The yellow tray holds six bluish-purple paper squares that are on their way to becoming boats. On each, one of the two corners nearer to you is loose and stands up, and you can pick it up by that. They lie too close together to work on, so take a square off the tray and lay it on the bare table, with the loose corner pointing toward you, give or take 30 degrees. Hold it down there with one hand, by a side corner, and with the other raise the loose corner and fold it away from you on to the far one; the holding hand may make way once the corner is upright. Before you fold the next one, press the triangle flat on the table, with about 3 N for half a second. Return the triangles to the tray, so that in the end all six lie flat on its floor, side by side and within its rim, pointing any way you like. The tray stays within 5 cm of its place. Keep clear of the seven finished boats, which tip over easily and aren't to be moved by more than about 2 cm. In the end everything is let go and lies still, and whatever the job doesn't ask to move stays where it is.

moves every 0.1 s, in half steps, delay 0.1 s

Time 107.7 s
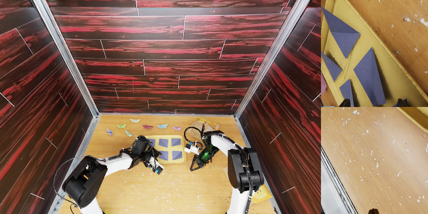C546 R541706324438568462555573540000 L496712347563572530444568453041

L500510504
L498506502
hold
hold
hold
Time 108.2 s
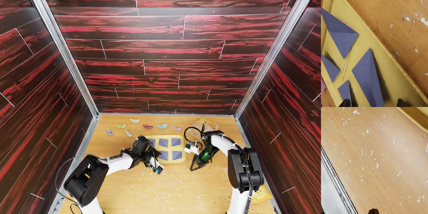C546 R541706324438568462555573540000 L496713348563572530444568453041

hold
L504506506
L509508510
L513508513
L515504515
L517500515
L517500515
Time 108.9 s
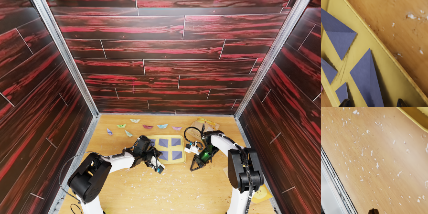C546 R541706324438568462555573540000 L497715350562572530444568453041

L515502513
L511500509
L506500506
L504498504
L502498502
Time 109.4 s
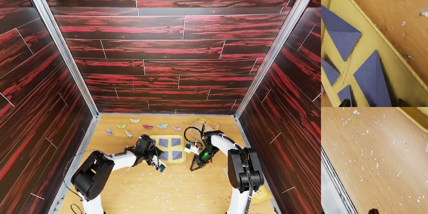C546 R541706324438568462555573540000 L499715351562572530444568453041

L502498502500500500464
L502498502500500500464
L502498502500500500484
hold
hold
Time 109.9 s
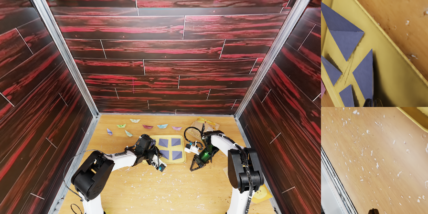C546 R541706324438568462555573540000 L500715352563572530444568453001

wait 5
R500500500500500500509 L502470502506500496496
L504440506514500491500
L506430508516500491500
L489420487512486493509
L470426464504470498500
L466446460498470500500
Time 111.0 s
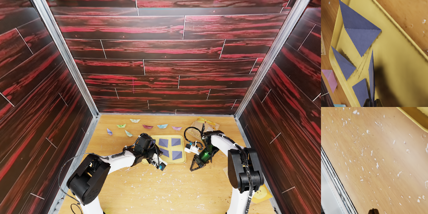C546 R541706324438568462555573540000 L500707352563569535447572455001

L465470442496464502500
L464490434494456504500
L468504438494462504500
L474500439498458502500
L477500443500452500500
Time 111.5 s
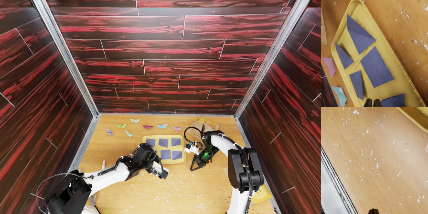C546 R541706324438568462555573540000 L497702338555570544455570445001

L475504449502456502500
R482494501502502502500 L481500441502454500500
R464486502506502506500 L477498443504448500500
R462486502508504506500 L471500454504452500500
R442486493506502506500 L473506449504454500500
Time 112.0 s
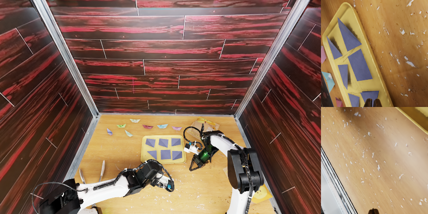C546 R539705323438569463555573541000 L499702324544571555465569437001

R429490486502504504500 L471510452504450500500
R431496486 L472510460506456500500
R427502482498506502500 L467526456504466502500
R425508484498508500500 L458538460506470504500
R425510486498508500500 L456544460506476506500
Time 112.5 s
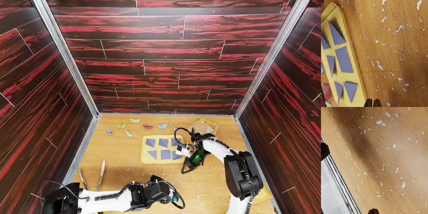C546 R527705319438569462554573543000 L498705311533571562477570432001

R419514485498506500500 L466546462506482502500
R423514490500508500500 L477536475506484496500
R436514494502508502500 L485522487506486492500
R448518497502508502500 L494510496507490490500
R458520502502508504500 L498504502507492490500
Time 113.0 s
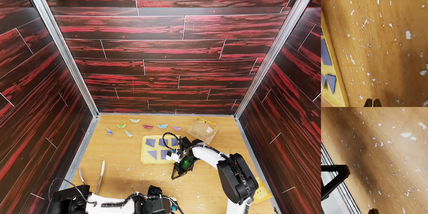C546 R513708313440569460555572542000 L495712303528571564481570431001

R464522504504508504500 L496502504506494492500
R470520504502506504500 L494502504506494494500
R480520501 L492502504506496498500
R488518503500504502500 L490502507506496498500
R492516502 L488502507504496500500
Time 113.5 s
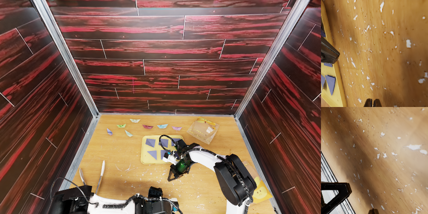C546 R509712312439569462556572541000 L497713303530569565485571431001

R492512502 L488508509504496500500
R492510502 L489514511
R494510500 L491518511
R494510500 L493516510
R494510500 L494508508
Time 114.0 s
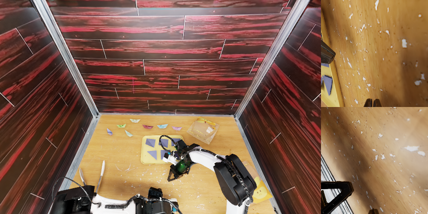C546 R509712312439569463557572540000 L496715303530569566485571432001

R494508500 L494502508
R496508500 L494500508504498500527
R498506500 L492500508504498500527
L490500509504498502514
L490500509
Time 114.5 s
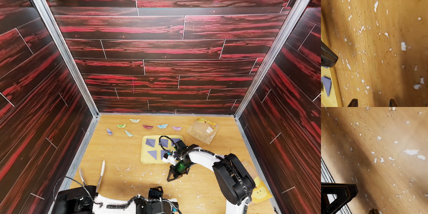C546 R508713313438569463556572540000 L497715303530569566486572432026

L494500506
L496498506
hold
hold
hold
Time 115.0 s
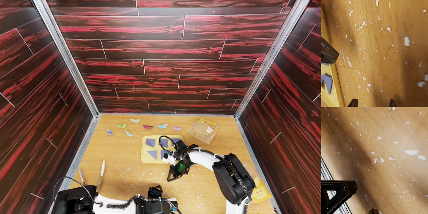C546 R508713313438569463556572540000 L496715304529568567485573433026

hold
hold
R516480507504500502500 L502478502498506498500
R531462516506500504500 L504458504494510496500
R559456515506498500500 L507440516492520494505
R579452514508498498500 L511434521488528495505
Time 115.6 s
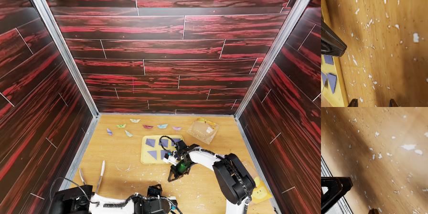C546 R511713313438569462557573538000 L495712305531568567485573433027

R583452507510494497500 L515440523488534499500
R584460497508492496500 L522456537486540501506
R586468493508490496500 L529468550486546499506
R582472493508488496500 L531476554486546499500
R564476494510488497500 L533482554484552497500
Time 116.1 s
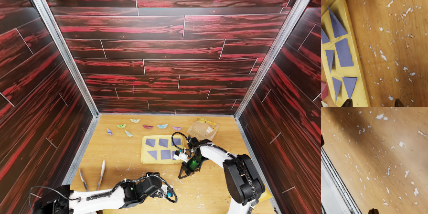C546 R525708314438569463558572537000 L493704317538572559478568430036

R544478493510488499500 L537486554482558497500
R528480496510490501500 L533492548482554497500
R520482499510492499500 L533494548482556495509
R514482501510494499500 L534496542482558495509
R512484501508496498500 L532494540482554493505
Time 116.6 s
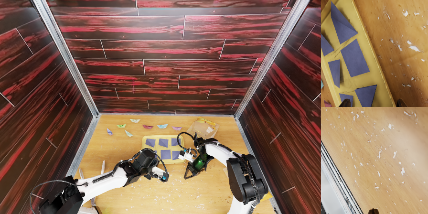C546 R531707314438569461556573539000 L493704334547577543462561430043

R510484501508496498500 L530494532484550493500
R510484501508496498500 L527496518483546491500
R510484501508496498500 L525498511484540493500
R508486502506498498500 L522500505486534493500
R506490504 L520498499488530493500
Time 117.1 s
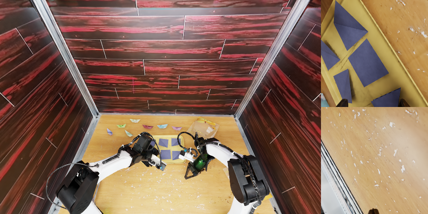C546 R532706313439570462556572542000 L495705345554579527449557435045

R504496502 L520496493488524493500
L516498493490520493506
L516500495490518493506
L514502497490516493500
L514504499490516493500
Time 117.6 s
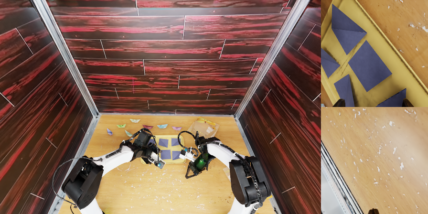C546 R533705314440571462556571543000 L495706347556580521444555439051

L514500497490514493500
L514496493492512492500
L515494489492510492500
L515492487492508492500
L515492487492508492500
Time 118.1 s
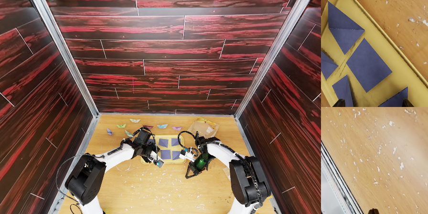C546 R533705314440571462556571543000 L495707349557580518442555440051

L515492487492508492500
L513494489494506494500
L510498491494504496500
L506500494
L504500496
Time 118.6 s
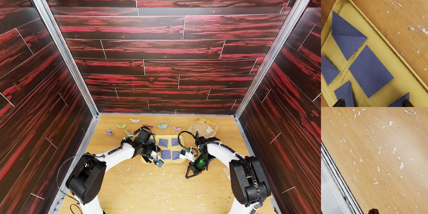C546 R533705314440571462556571543000 L497706348560579514441555440051

hold
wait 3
L515508509506494506500
L525516517511488511500
L523516519511486511500
L519520521509486514500
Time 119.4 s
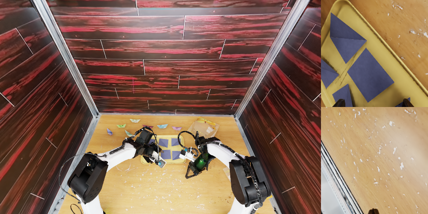C546 R533705314440571462556571543000 L499708347558580514441553440051

L509520526509486514500
L508522528509486512500
L505522520507488512500
L505520518507490512500
L505512518507490510500
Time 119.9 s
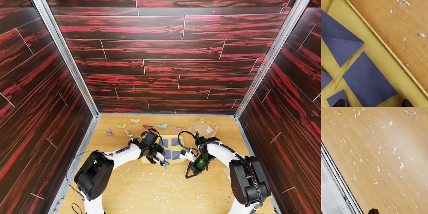C546 R533705314440571462556571543000 L501712349552584518440550438051

L503512516504492508500
L499516510502492506500
L498518508500494506500
L498514506502494504500
L498508508502496504500
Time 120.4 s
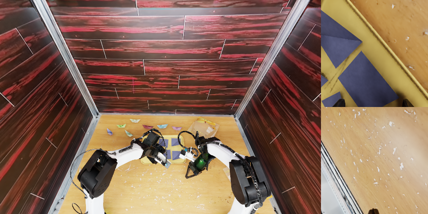C546 R533705314440571463556571543000 L502715350549585519439548437051

L498502508504496502500
L500502508504496502500
L500502508504496502500
L500502508504496502500
L500502506
L500502504
hold
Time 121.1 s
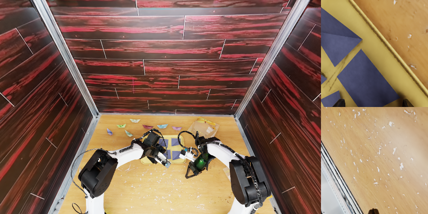C546 R533705314440571463556571543000 L502715351548586520440549436051

hold
L498504498
L498504498
L498504496
L498504496
L498504496
L498504496
L498504496
L498504496
L500502496
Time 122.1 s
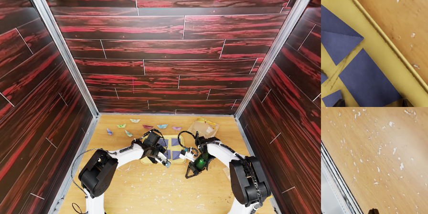C546 R533705314440571463556571543000 L502715351547585521440549436051

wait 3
L500506498498500502500
L498512498
L498512498
L498512498498500502500
L498512500498500502500
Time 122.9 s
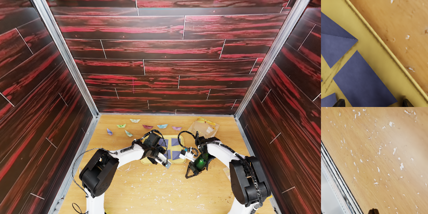C546 R533705314440571463556571543000 L502717350547586520440548436051

L498508500
L498506500
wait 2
L504502506
L509502510
L511502515
L513502515
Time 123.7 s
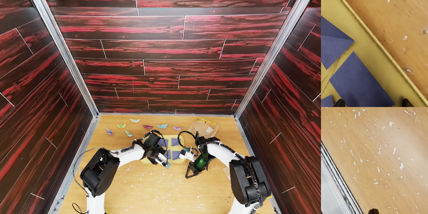C546 R533705314440571463556571543000 L502718351546586520440547436051

L509502512
L504502506
L502502504
L502502504
hold
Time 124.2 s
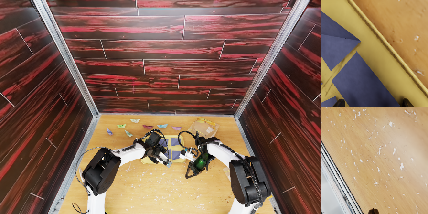C546 R533705314440571463556571543000 L503718352547586520440547436051

hold
hold
hold
L500502500498500502490
L498502500500500502490
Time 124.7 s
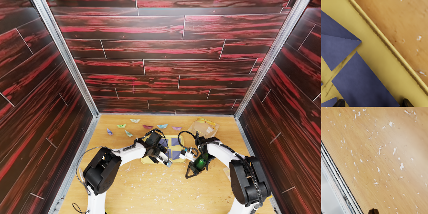C546 R533705314440571463556571543000 L503718352546587519439547436049

L498500500500500500494
hold
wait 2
L500490502502500498492
L502484502504500498492
L502484502504500498495
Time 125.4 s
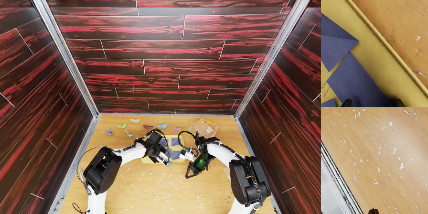C546 R533705314440571463556571543000 L503718352546587519439546435035

L502484502
L502484502
L502484502
L502484502
L502484502
L502484502
L502486500
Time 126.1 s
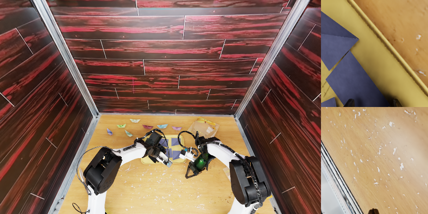C546 R533705314440571463556571543000 L503718352546587520439546435033

L502492500
hold
hold
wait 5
L500496502500500498494
L502492502502500498494
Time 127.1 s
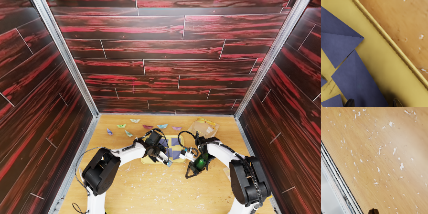C546 R533705314440571463556571543000 L503716352546586520440548436032

L502486502502500498491
L502480504504500496494
L502480504
L502484504
L502490504
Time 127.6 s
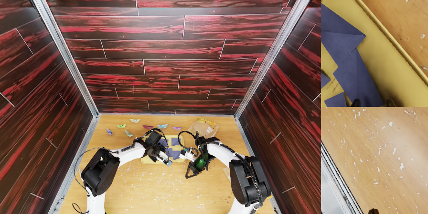C546 R533705314440571463556571543000 L503715353547586521440549437022

L502494502
L502494502
L502494502
L502494502
L502494502
L502494502
L500496502
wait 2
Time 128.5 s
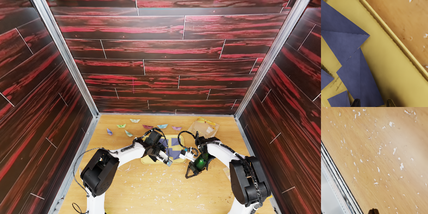C546 R533705314440571463556571543000 L504714353548585522440550437022

hold
L496502496500500500505
L491506490502500498505
L485502489508500494511
L481496489513498489509
L488484495523498483510
L494476500531500476505
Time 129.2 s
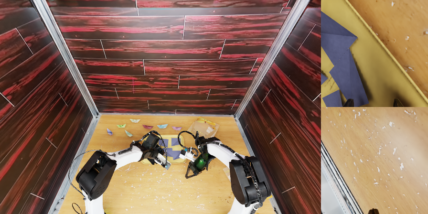C546 R533705314440571463556571543000 L501715349550583524441553438036

L501470512529500478505
L507466520525500481500
L509470526519498487500
L505482522514498491500
L501494514508498498500
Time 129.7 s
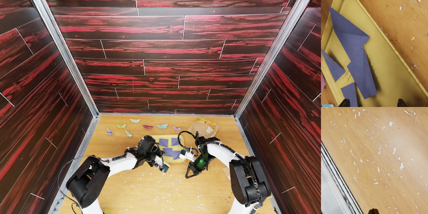C546 R533705314440571463556571543000 L501710348558574534448566446041

L497502510
L494504508
L494504508
L494504506
L494506506
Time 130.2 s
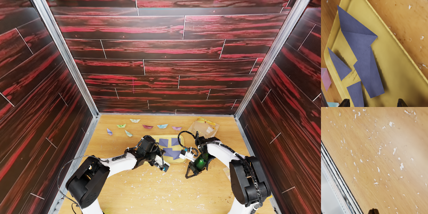C546 R533705314440571463556571543000 L502709349560572536449568448041

L494506504
L494506504
L496506502
L498506500
L498506500
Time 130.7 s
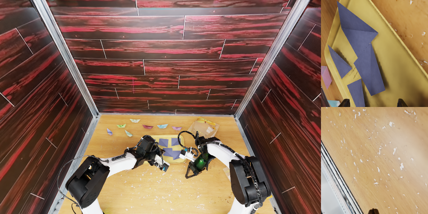C546 R533705314440571463556571543000 L501709350559572537449569448041

L500506500
L500504500
L500504500
hold
L500504498
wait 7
L508506506498504498500
L517512511498508498500
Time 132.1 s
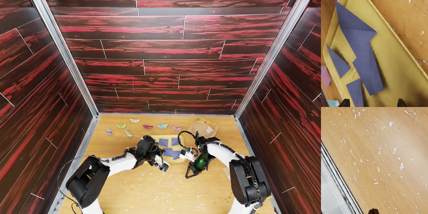C546 R533705314440571463556571543000 L501710350558572537449568448041

L519510511500508498500
L519500513502508496500
L519490513504508494500
L519490515504506494500
L517494515504506494500
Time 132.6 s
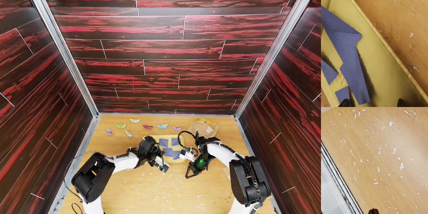C546 R533705314440571463556571543000 L501715350557575534446565447041

L515496515502506494500
L515492513504506494500
L515484515504504492500
L513482513506504492500
L513482511504504494500
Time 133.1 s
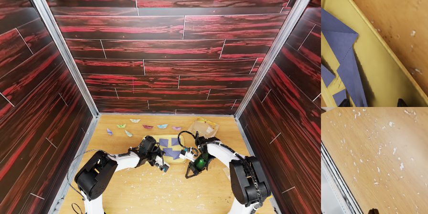C546 R533705314440571463556571543000 L502717352558575533445566448041

L513482509504504494500
L512484507502504494500
L512484507502504494500
L512484507502504494500
L510484507502502494500
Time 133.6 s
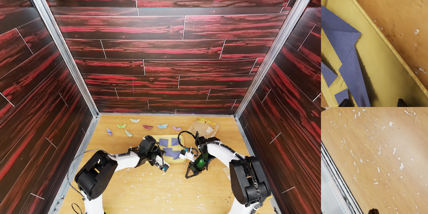C546 R533705314440571463556571543000 L502717352559574534446566449041

L506488506
L504494502
hold
hold
L508498504
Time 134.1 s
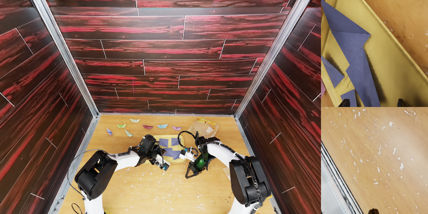C546 R533705314440571463556571543000 L503715353560572533447568450041

L514498507500496500500
L518500507
L518502505498494502500
L516506503498492502500
L518506501498492504500
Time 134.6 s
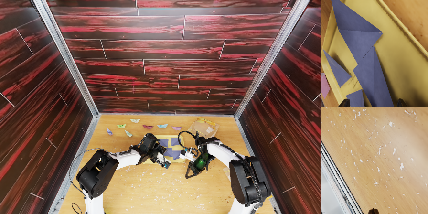C546 R533705314440571463556571543000 L505714356561571535448569450041

L514508499498492504500
L508508500498494504500
L502508498498494504500
L500510496498496504500
L500510496498496504500
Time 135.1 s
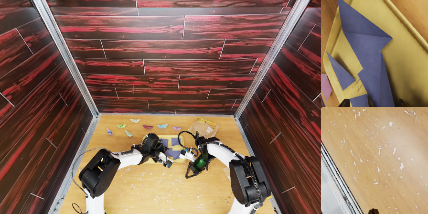C546 R533705314440571463556571543000 L507714356561571535449569449041

L500510496498496504463
L500508496498496504463
L500506496498498502483
hold
hold
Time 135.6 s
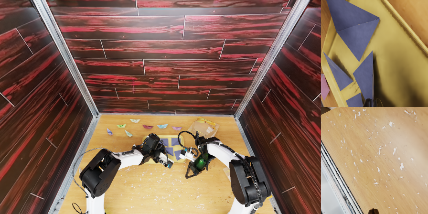C546 R533705314440571463556571543000 L508715356559572536449568448001

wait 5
L498482496504500498500
L496466494508500496500
L496466494508500496500
L496468494508500496500
L498470498506500496500
L498476498506500496500
